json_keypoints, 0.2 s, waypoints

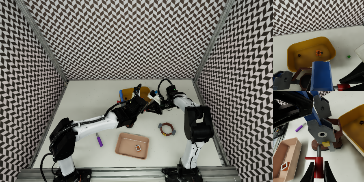R 352 -126 138, 1 90 -43, 92 -17 -35, 14. L 370 -59 209, 87 -17 -46, -19 -98 0, 12. Camera -114 -56 892, 63 0 -77, -1 -100 -1
{"right": {"points": [351.0, -234.1, 189.2, 336.2, -122.5, 144.2, 367.7, -128.5, 132.2]}, "left": {"points": [265.4, -38.4, 264.5, 366.7, -74.5, 209.0, 372.8, -43.4, 209.1]}}

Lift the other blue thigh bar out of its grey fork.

{"right": {"points": [361.9, -235.9, 202.4, 356.1, -124.1, 158.1, 374.8, -127.3, 151.9]}, "left": {"points": [262.6, -35.4, 268.3, 366.2, -63.8, 213.9, 369.7, -44.1, 214.0]}}
